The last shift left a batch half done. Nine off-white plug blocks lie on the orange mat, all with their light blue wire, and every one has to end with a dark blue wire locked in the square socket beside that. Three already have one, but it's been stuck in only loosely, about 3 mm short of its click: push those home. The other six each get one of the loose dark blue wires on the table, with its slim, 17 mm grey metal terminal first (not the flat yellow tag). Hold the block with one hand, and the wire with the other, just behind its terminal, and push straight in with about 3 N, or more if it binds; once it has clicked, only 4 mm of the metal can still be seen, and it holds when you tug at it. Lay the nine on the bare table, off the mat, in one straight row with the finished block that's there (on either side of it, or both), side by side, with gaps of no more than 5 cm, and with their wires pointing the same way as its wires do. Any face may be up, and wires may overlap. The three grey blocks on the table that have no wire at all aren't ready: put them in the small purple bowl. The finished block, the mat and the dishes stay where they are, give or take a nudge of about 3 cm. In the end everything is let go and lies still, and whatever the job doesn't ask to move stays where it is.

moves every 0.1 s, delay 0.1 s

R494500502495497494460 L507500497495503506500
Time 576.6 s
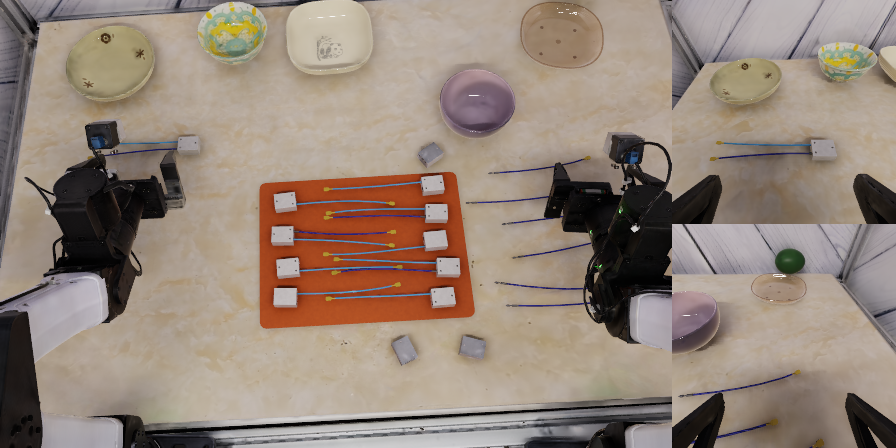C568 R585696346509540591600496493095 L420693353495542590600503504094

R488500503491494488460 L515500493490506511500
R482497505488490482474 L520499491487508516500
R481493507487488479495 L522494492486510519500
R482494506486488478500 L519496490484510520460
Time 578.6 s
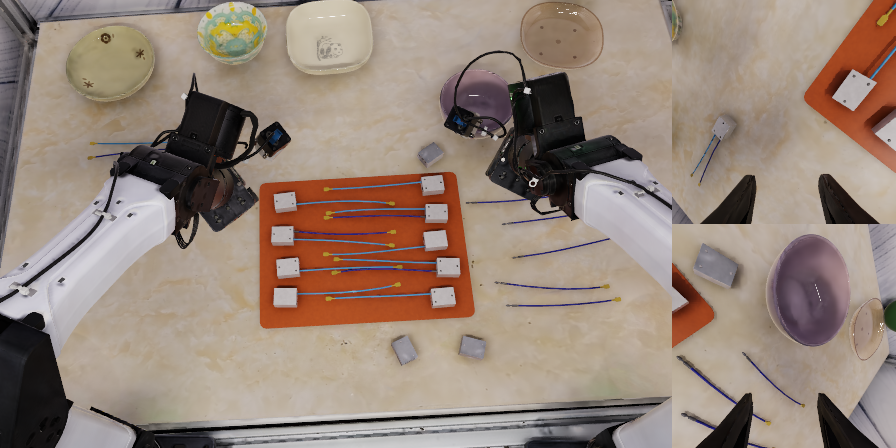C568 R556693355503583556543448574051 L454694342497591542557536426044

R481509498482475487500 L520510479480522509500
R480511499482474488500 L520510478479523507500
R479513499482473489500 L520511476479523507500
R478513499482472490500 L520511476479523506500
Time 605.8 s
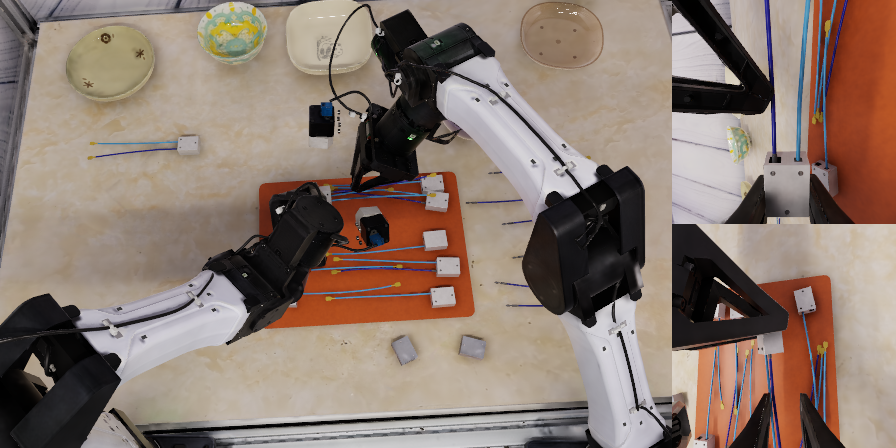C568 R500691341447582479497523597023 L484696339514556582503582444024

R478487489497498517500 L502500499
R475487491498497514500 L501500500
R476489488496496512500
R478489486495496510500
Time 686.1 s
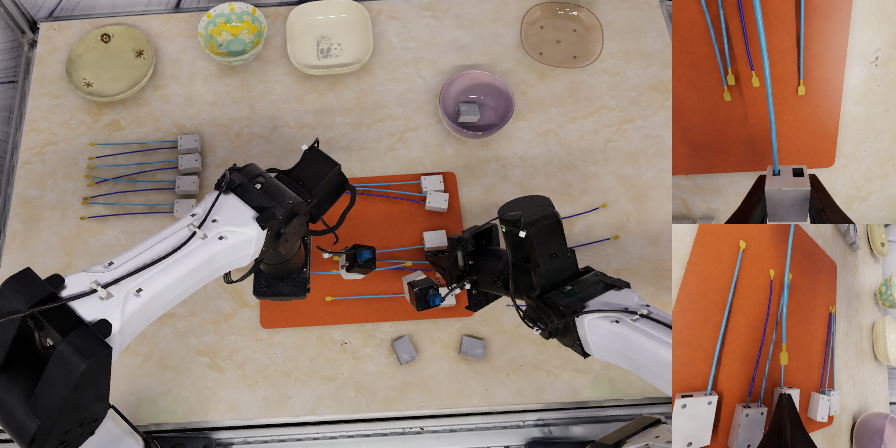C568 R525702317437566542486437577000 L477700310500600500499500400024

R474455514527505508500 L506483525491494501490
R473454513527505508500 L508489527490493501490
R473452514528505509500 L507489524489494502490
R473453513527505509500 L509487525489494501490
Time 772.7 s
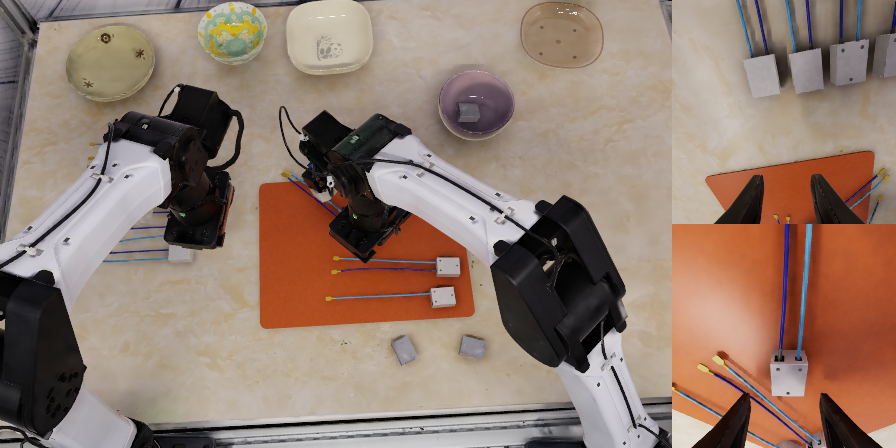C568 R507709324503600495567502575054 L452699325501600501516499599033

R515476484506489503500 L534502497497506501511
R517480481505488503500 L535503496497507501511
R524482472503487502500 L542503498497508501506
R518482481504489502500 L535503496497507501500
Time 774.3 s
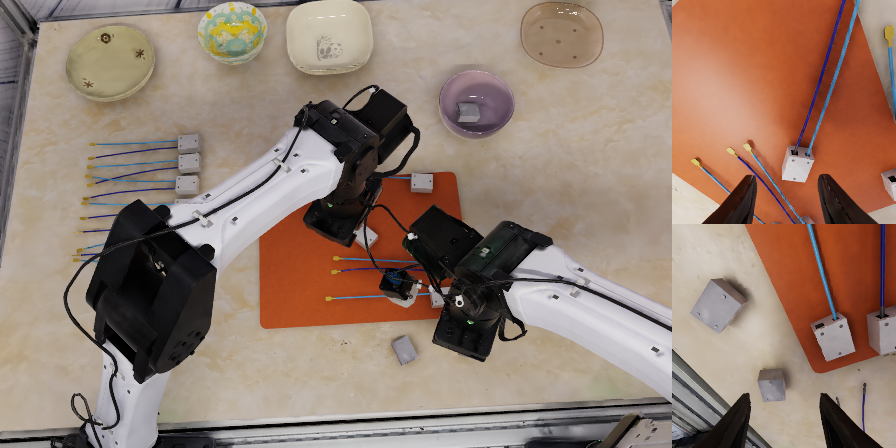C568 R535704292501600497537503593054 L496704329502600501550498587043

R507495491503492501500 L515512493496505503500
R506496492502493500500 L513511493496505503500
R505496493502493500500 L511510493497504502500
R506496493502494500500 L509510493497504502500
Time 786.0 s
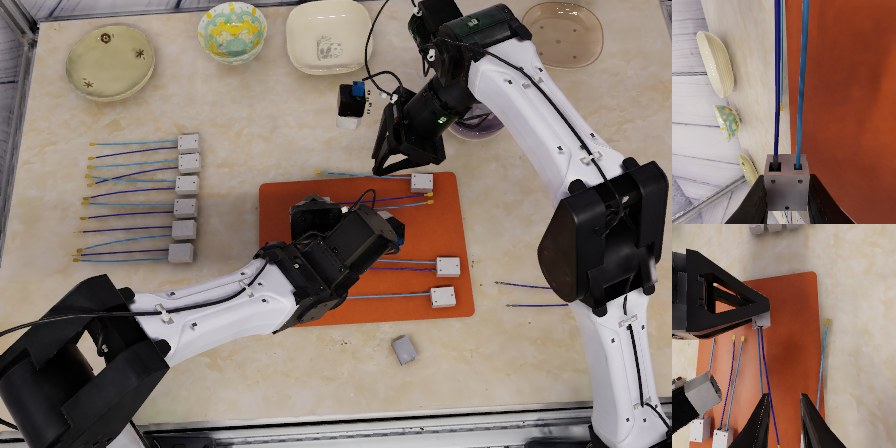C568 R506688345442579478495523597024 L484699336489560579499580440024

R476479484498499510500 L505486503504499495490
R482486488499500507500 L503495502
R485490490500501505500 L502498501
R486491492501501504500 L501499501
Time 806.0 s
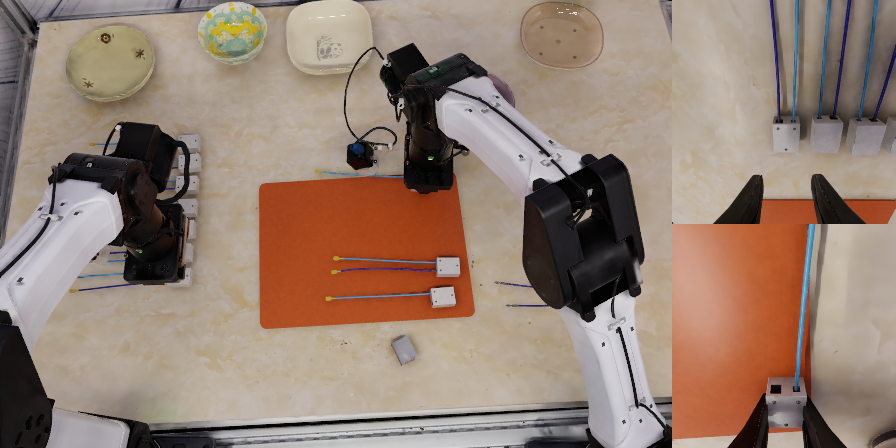C568 R526713351501600499507501600024 L436702314501600497499503600033

R499501500500500501476
hold
R500494499
R500487499
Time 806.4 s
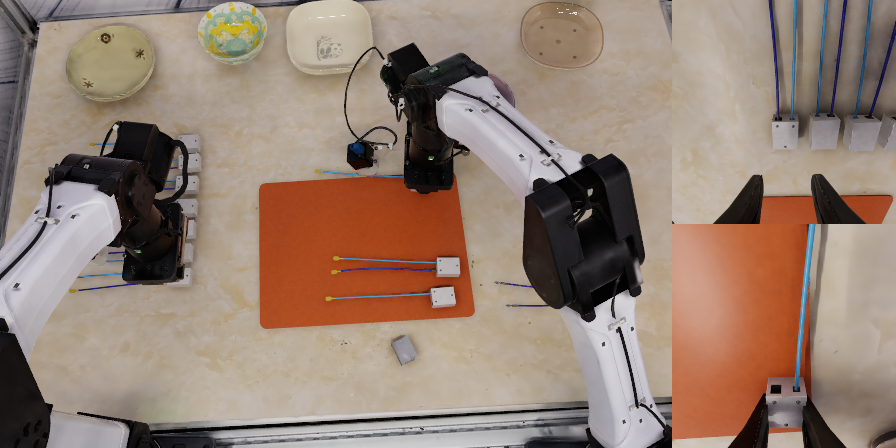C568 R526713351501600498507502600024 L436701314501600498499502600033

R500476499
R499464500
R493453497501505500490
R487448491501509499490
R484448483499513499490
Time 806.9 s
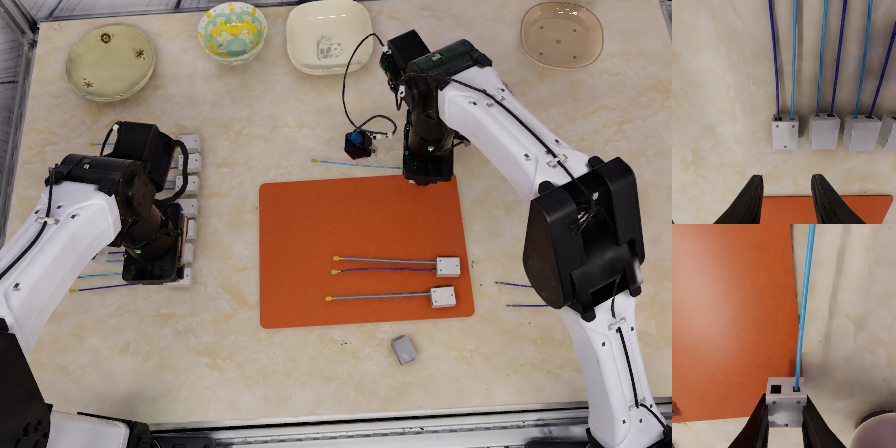C568 R525706352499600499510501599024 L436701314501600498499502600033

R488461483498509498490
R483471479498514498490
R478480476498520498490
R469485473499525498490
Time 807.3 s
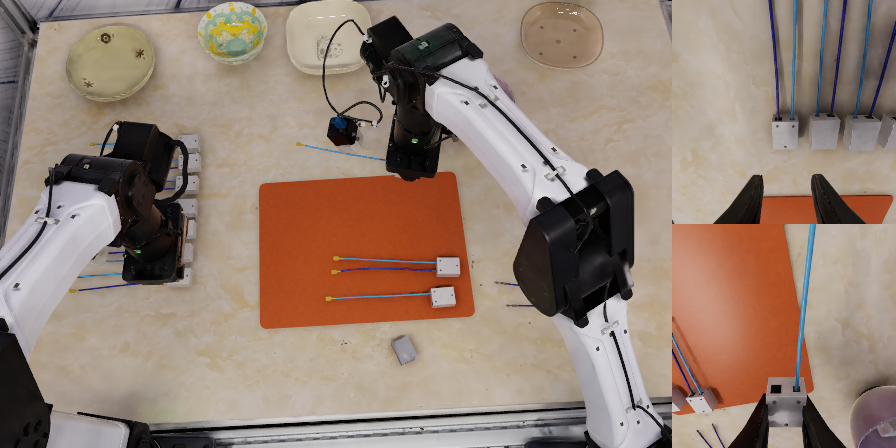C568 R519698348499600499521501598024 L436701314501600498499502600033

R462486474500527499490
R462490476501529499490
R465494478501531499490
R480511483501525499490
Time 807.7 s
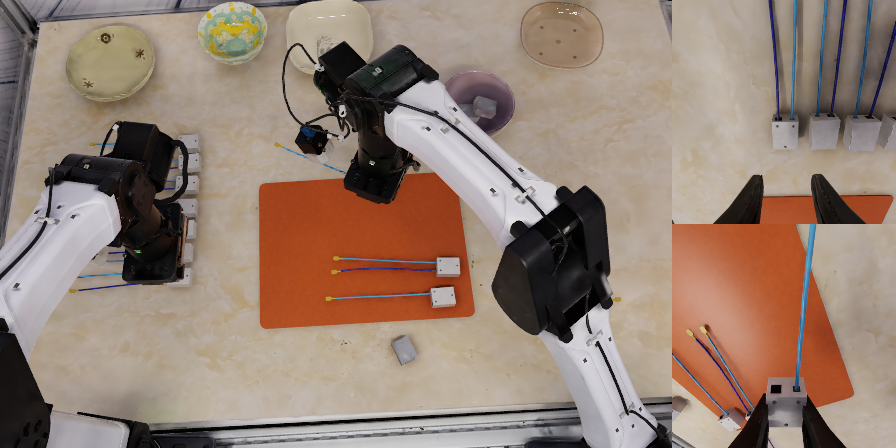C568 R507696339499600498543502590024 L436701314501600498499502600033

R492525488501518499490
R500534492502512499490
R498512503506508502490
R492497513510504505490
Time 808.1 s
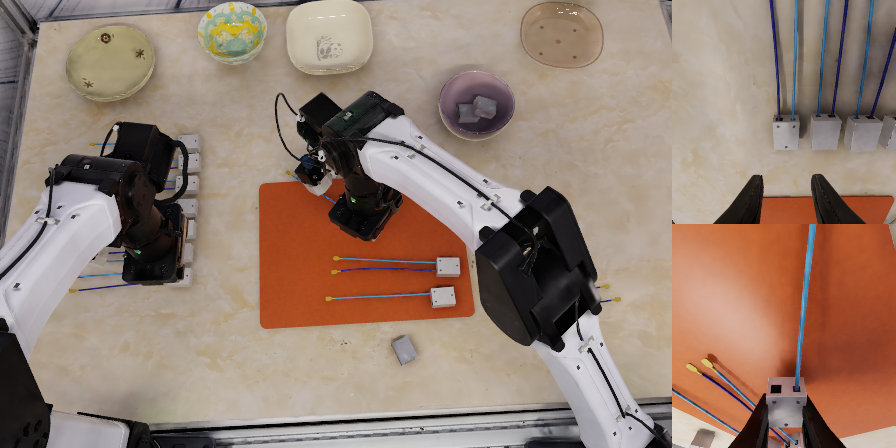C568 R506711330506599490559505581024 L436701313501600498499502600033

R490492517511502506490
R494495512508501504490
R496499510507500503490
R496501510506500502490
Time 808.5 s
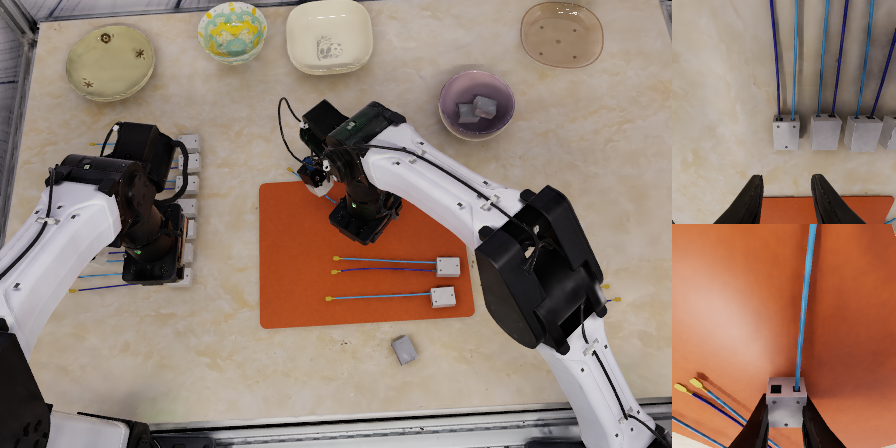C568 R505713331503600493561504579024 L436701313501600498499502600033

R496502510506500502490
R496502510505500501490
R496502510505500501490
R496502510505499501517
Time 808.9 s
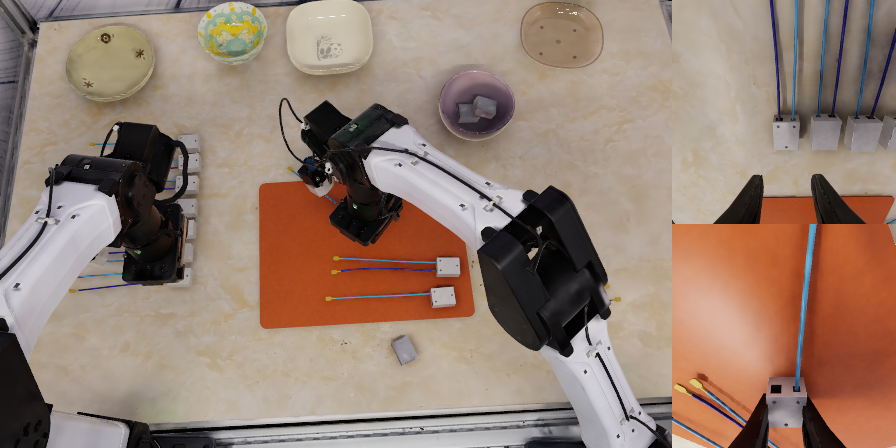C568 R505713331502600494561503579024 L436701313501600498499502600033

R496503510505499501517
R496503510505499501515
R498499508504499500500
R499492506503499500500
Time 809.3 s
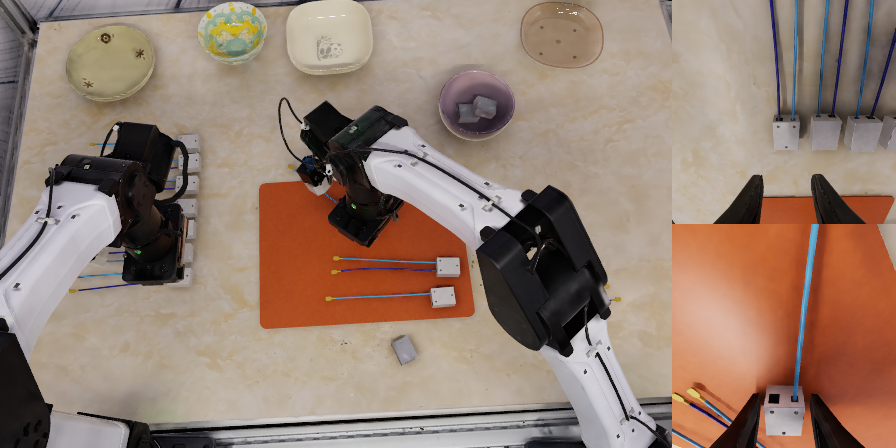C568 R504714332500600496561503579039 L436701313501600498499502600033

R499485506
R498478505 L515499503500504500500
R498472505 L529497506500508500500
R501469501 L541496510501510500500
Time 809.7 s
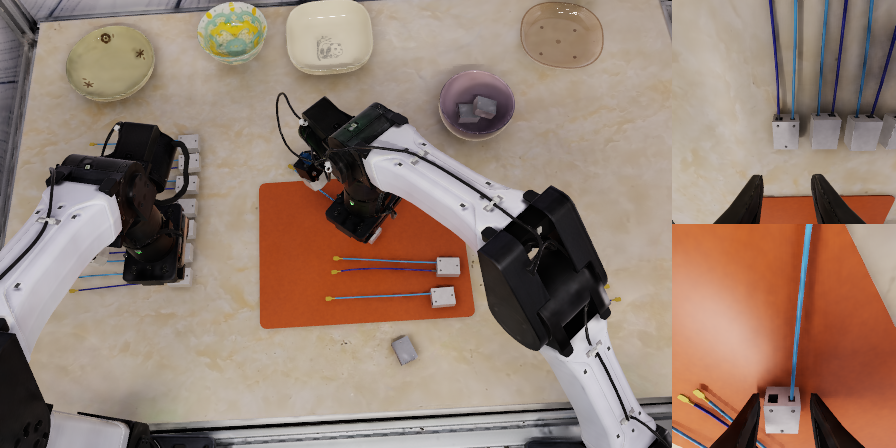C568 R502712334498600498561502579039 L438701313501600498501502600033

R504474498 L534494511501507500500
R517480490500497501486 L533493511501506500500
R529484484500494504486 L535493511500506500500
R537481481502491508492 L541493511500508500500
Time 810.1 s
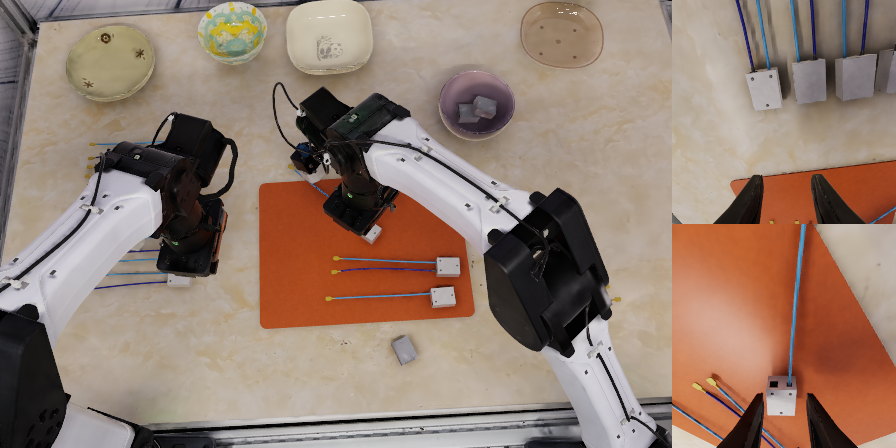C568 R504709332498600498560503580030 L449701317501600499513501599033

R526474493505492510500 L533495507499506501500
R522473498508491512500 L532495506499506501510
R519475496508489514500 L534496506498506501510
R525477489507487515500 L540496508499508501506
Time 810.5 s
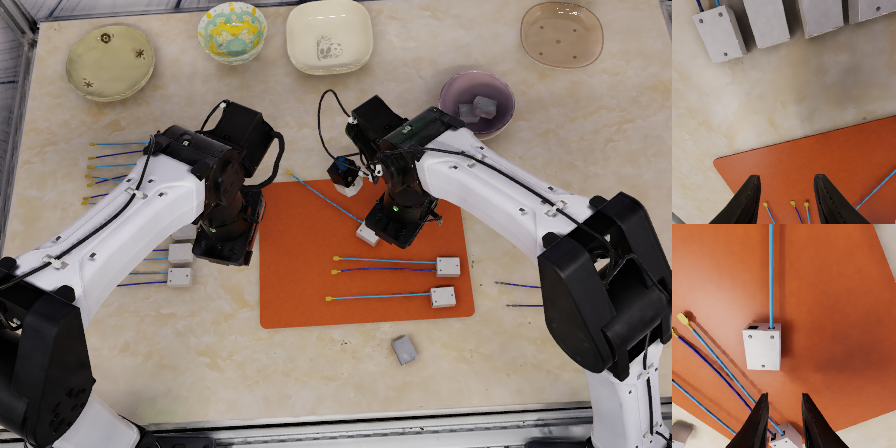C568 R516708328493600498556506583026 L461700320501600500523500597040

R518476494507489513500 L532497505499506501500
R518477496508489514500 L531501504498506501500
R518479494509488514500 L532503505498507501500
R524481487508487515500 L540506508498509501500
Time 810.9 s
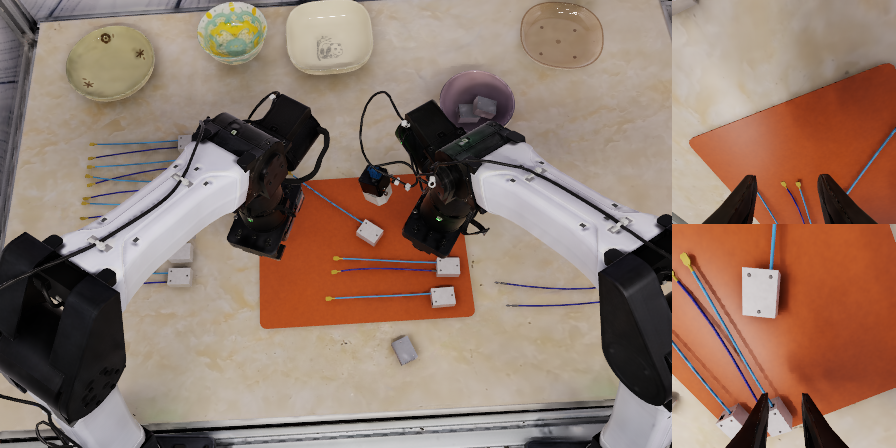C568 R525706324483599500549509587026 L472700323501600500533500594043

R518480492507490512500 L532506505499507501500
R517483494508489513500 L532506504499508501500
R518487492509488514500 L533507505499508501500
R525492485508487514500 L541508509499510501500
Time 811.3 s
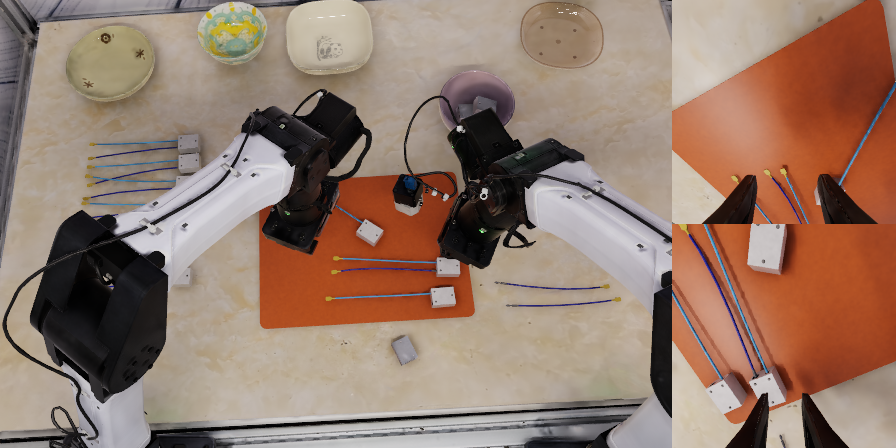C568 R534705321473596502541510590026 L483703326501600500541500591043

R519489490508489512500 L532508505499509501500
R516489492510488513500 L531509503498510502500
R517491491511487513500 L531508504498510502500
R521493486510487514500 L536508507499510501500
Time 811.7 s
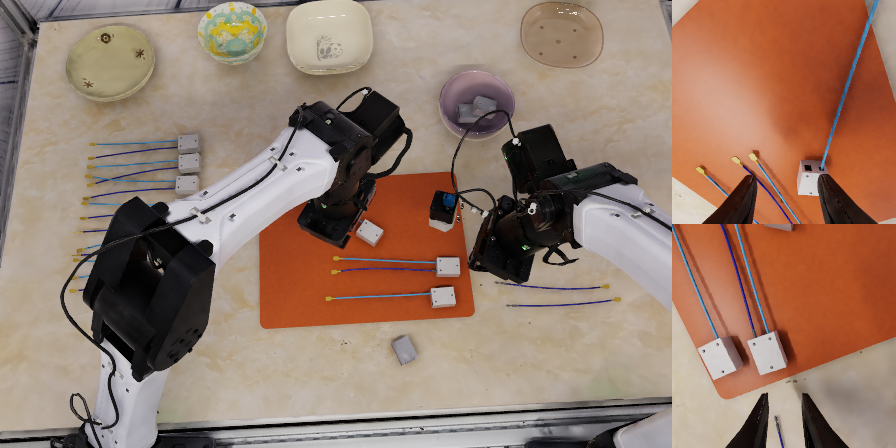C568 R543707317464593503534510593026 L495706329501600500550500587043

R519491490509489512500 L530509503498509502500
R513490492510488511500 L515506497498506502500
R510490493510489510500 L504502496498503502500
R509491491509490510500 L499500496498501502500
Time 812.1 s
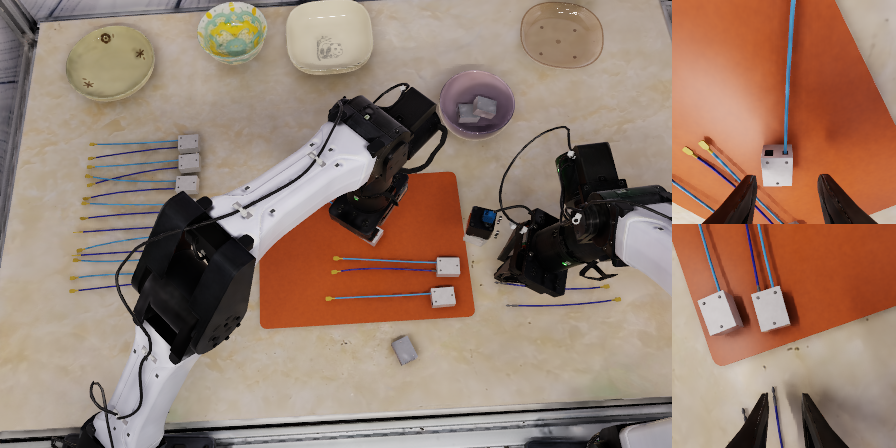C568 R551709314455589505527509596026 L504708332501600500557499582043

R508490492507491509500 L499500497
R505489494507492508500 L499500498
R502489494506493507500
R502491492504494506500
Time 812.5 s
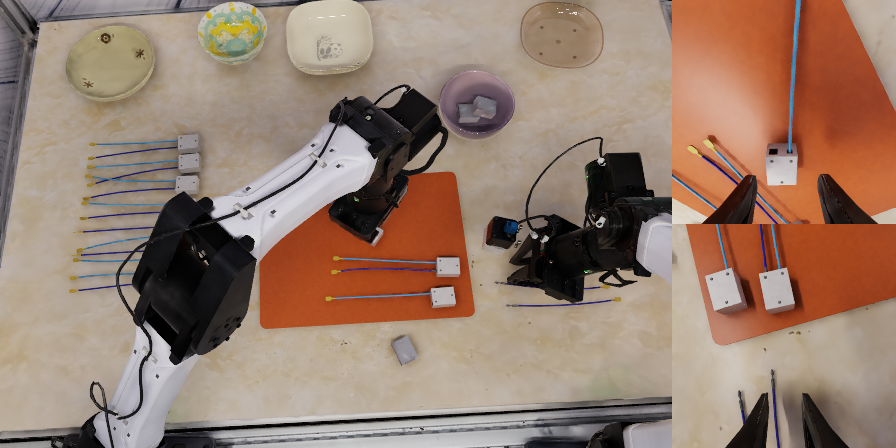C568 R556709313450586507522505598026 L504708331500600499557500582043

R502491492504495506500
R503491492504495506500 L500502499
R502491492503496506500
R499490493502496505500
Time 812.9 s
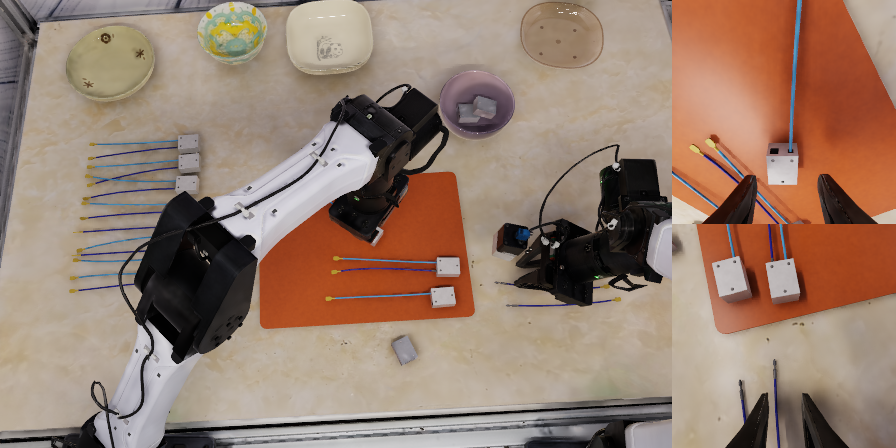C568 R558710312447585508518503598026 L504708331500600499557501582043

R497490494501497504500
R495490493500497504500
R496490493500498504500
R496490494500499504500
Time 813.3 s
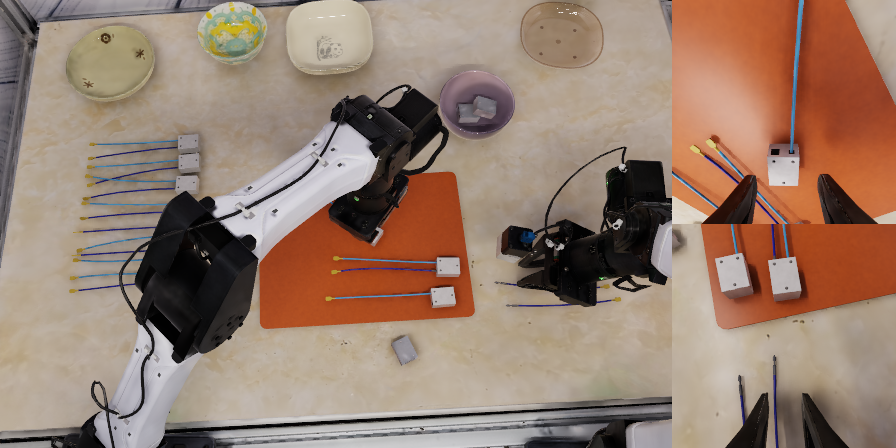C568 R559710312446584508516501599026 L504708331499600498557502582043

R496491494500499503500
R496491495
R497493496
R498497497
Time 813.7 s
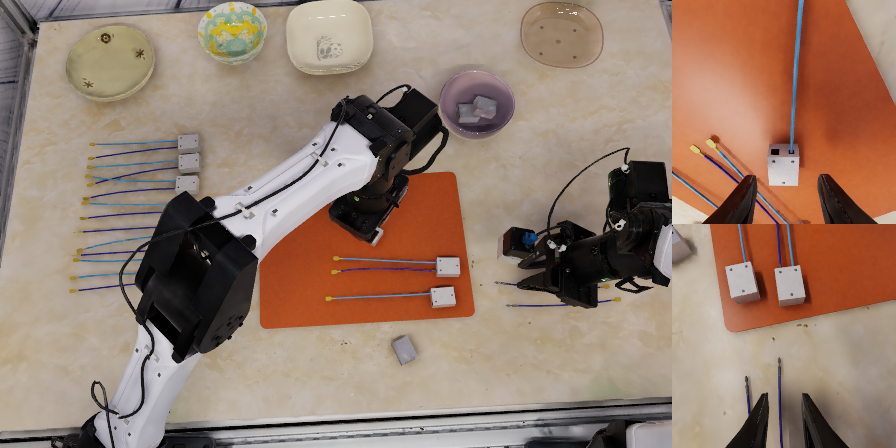C568 R558708311444583508516501599026 L504708331499600498557502582043

hold
hold
hold
hold
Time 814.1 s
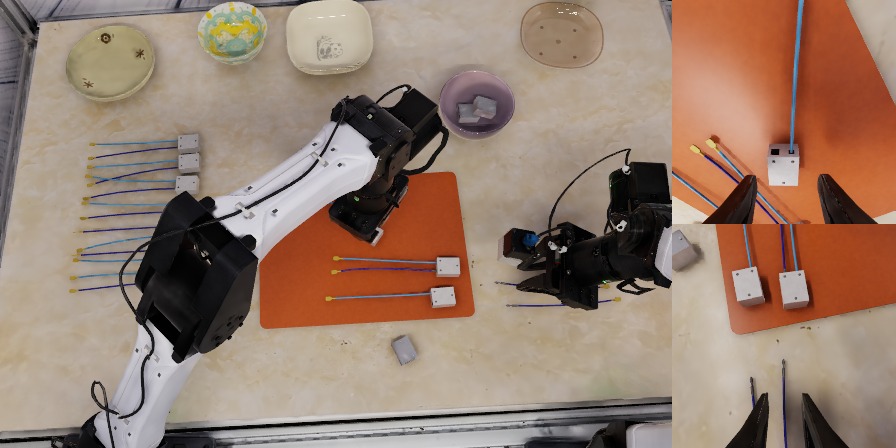C568 R558707310444582507515502599026 L504708331499600498557502582043

hold
L503501497
L506502494500501500500
R501509501 L506502495
R500516501 L505502495
R500516501 L503502498
R500515503 L501507500
R501513505 L500511500
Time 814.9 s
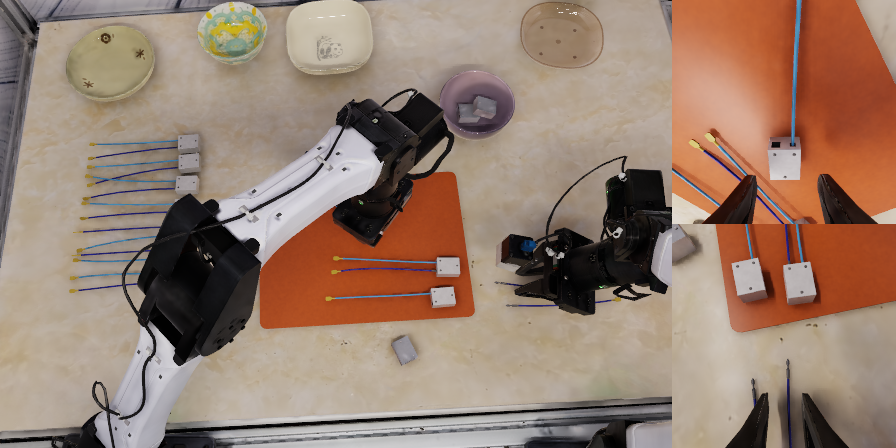C568 R557710309444582507515502599026 L505708330499600498558502581043

R501511504 L500512500
R501510503 L499515499
R501509502 L499516499
R501509502 L499516498
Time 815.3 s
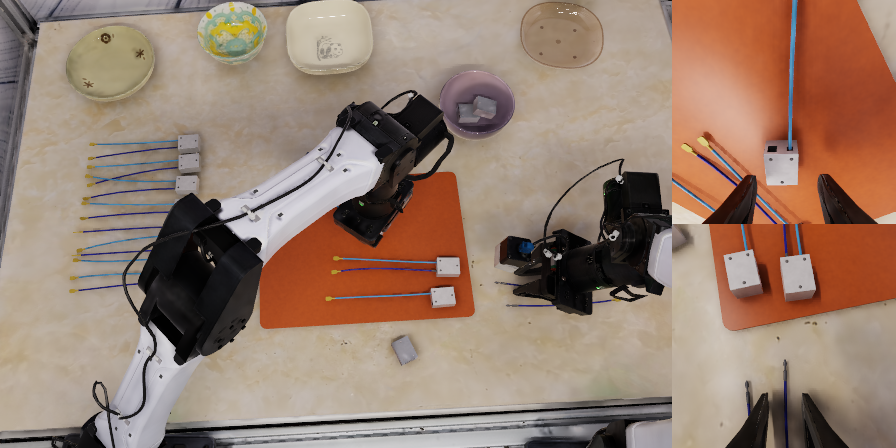C568 R558712310444582508515501599026 L505710330500600499558501581043

R500510501 L499516498
R500511501 L499515498
R500510501 L499513498
R501508501 L499512498
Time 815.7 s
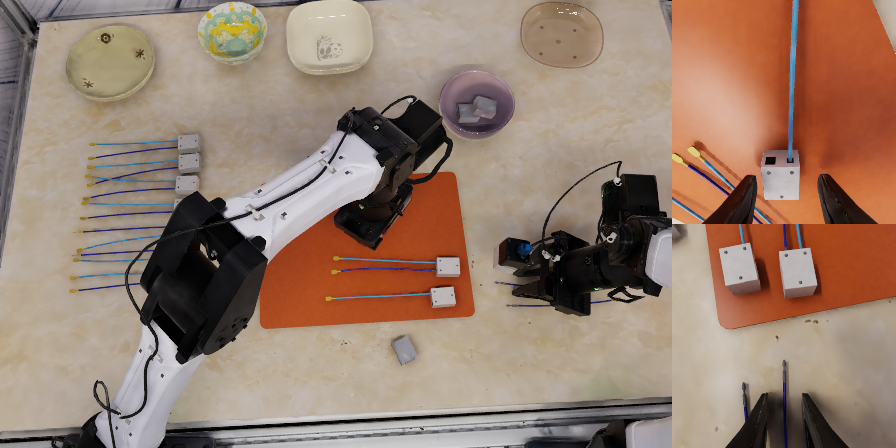C568 R557714310444582508515501599026 L505713330500600499558501581043

R501507501 L498510498
R501507501 L498508498
R501507501 L498508497
R501507501 L498507497
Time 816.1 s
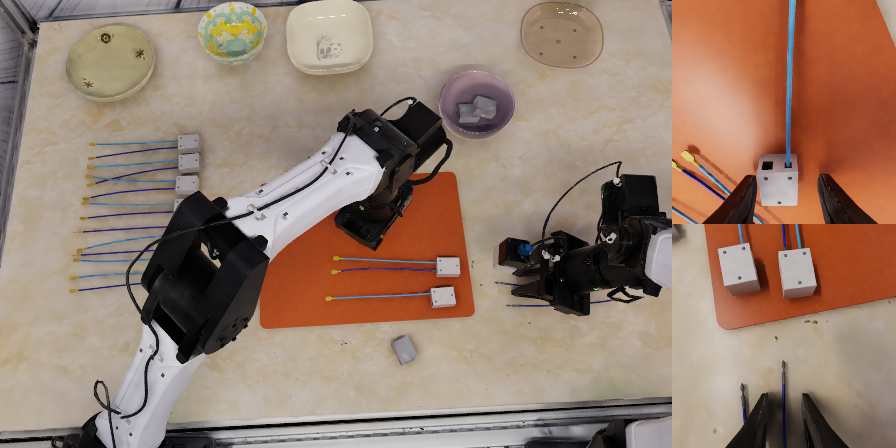C568 R557714310443582508516501599026 L506713330500600499558500581043

R501507500 L498507497
R502507499 L498506498
R502507499498500498474 L499504499500499500477
R502507498498500498474 L500502499500500500477
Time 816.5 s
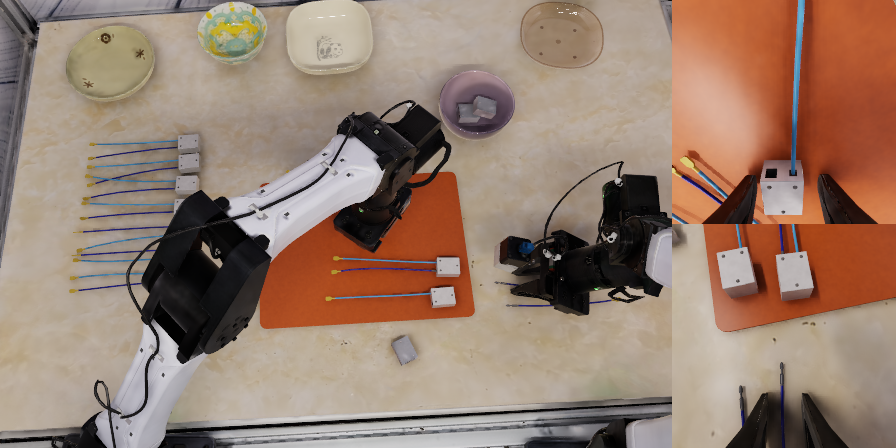C568 R557714311441581509516501599017 L505715330499600499558501581038

R503507498498500497491 L500500500500500500487
R504507497498500496500 L501499500500500500495
R504507497498500496500 L501499500500500500495
R504507497498500496500 L501499500500500500495
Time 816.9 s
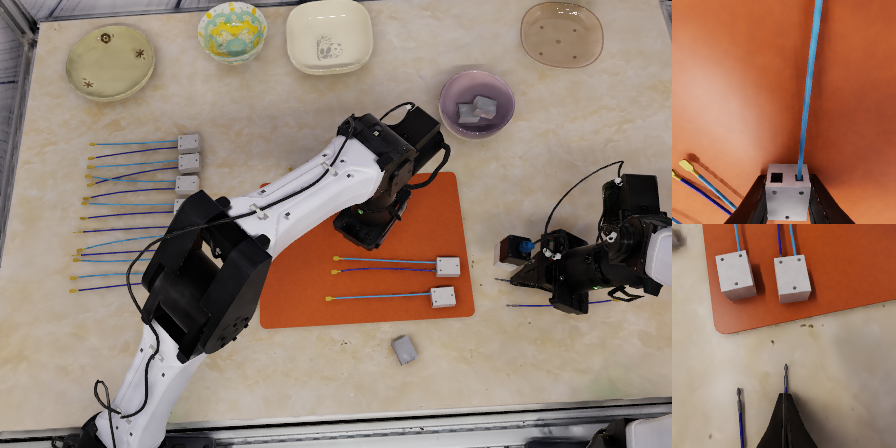C568 R557714311441580509516501599001 L505715330499600498558502581025

R504507497498500496500 L501499500500500500476
R503507498498500497500
R503507497498500497500
R503506498498500497500
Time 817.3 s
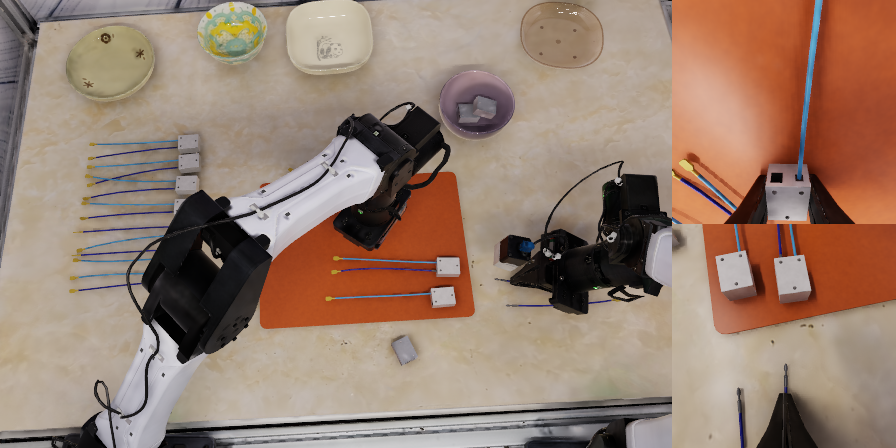C568 R557714311441580509516501599001 L505715330499600498558502582024

R503507497498500497500
R504507497498500496500
R504507497498500496500
R504507497498500497500
R503507497498500497500
R503507497498500497500
R503507497498500496500
R504507497498500496500
R504507497498500497500
R503507496497500497500
R503507497498500497500
R503507497498500497500
R503507497498500497500
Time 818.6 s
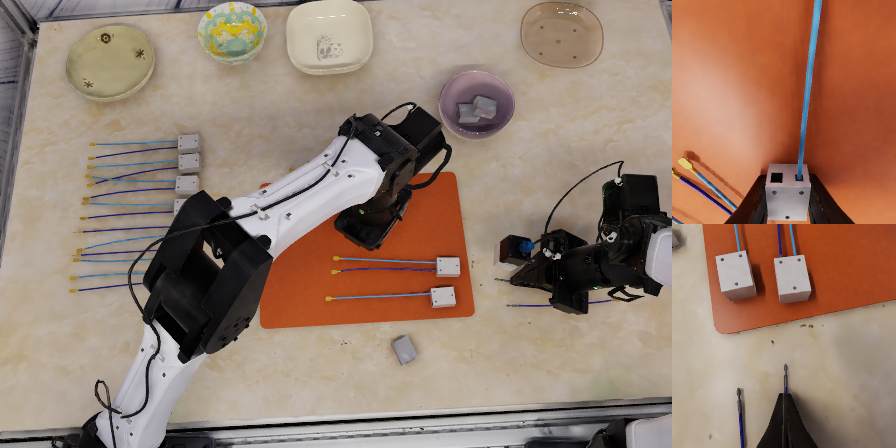C568 R557714311441580509516501599001 L505715330499600498558502581024

R503507497498500496500 L500492500
R504507496497500496500 L500485500
R504507496497500496500 L500475500
R503507497498500497500 L499467500
R503506498498500497500 L497459499500505500490
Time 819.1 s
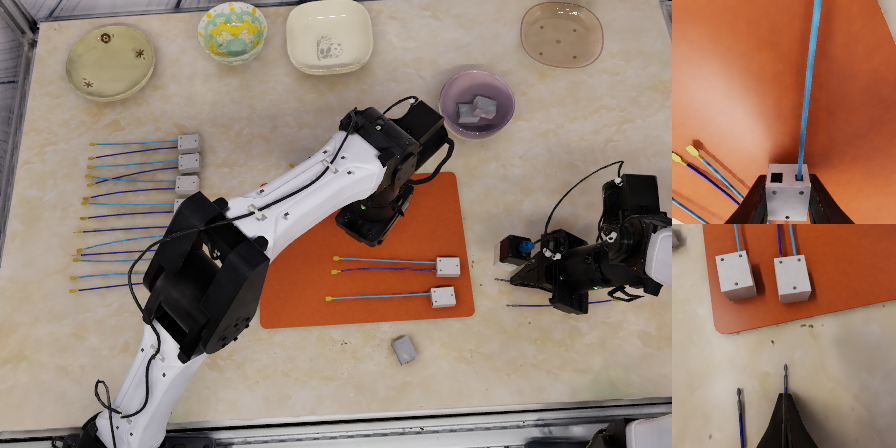C568 R557714311441580509516501599001 L506712330499600499558501581024

R503506497498500497500 L496452498500509500490
R503507497498500497500 L495449496500513501490
R503507497498500497500 L494459495500512501490
R503507497498500497500 L490469495502516502490
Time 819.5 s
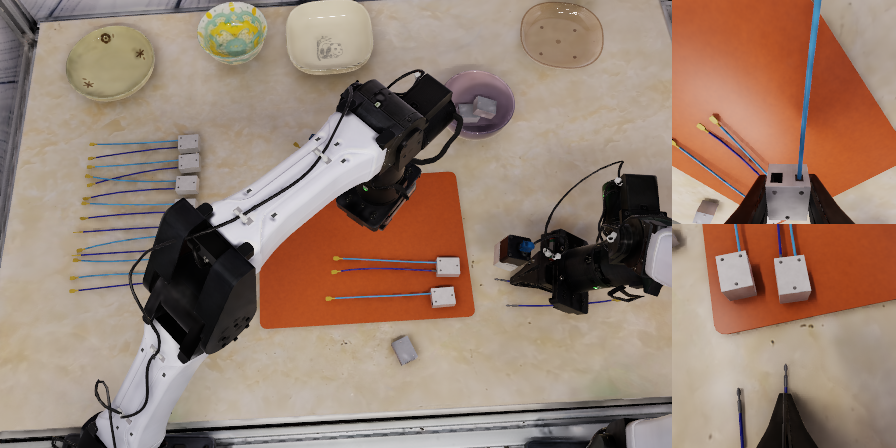C568 R557714311441580509516501599001 L507699331501600500563499578024

R504507497498500496500 L486478495504521504490
R504507497498500496500 L486482498508526504490
R504507497498500496500 L486483501511528503490
R503507497498500497500 L488484504514529502490
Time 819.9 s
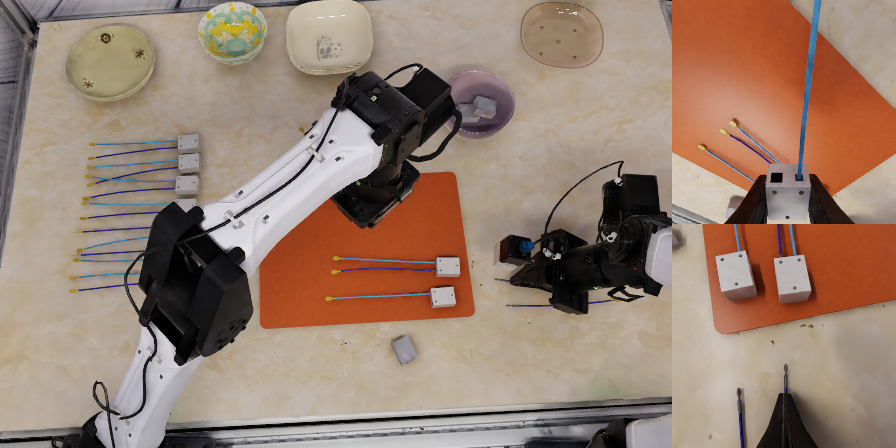C568 R557714311441580509516501599001 L504696330497600500576502565024

R503506497498500497500 L493485508516530500490
R503506497498500497500 L495487511517530500490
R503507497498500497500 L497488513517530500490
R503507497498500497500 L498488514518530501490
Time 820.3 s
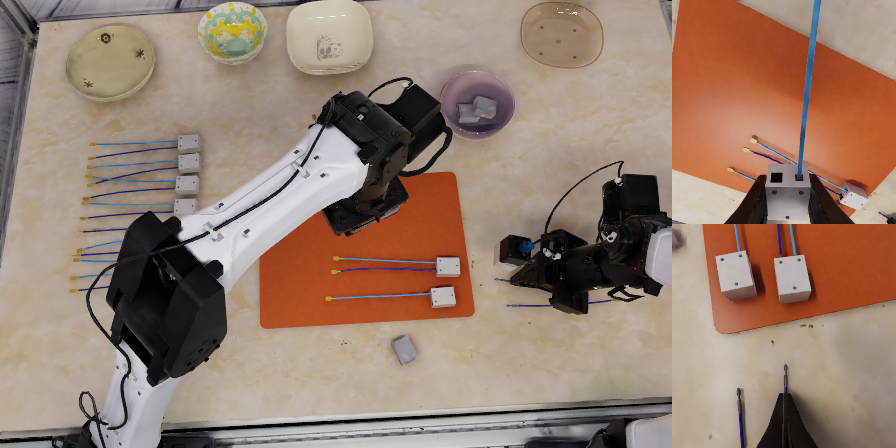C568 R557714311441580509516501599001 L499695328494599509590502543024

R503507497498500497500 L498487514518530502490
R504507497498500496500 L497486514518530503490
R504507496497500496500 L497485515518529504490
R504503496497500496500 L497486515518529505490
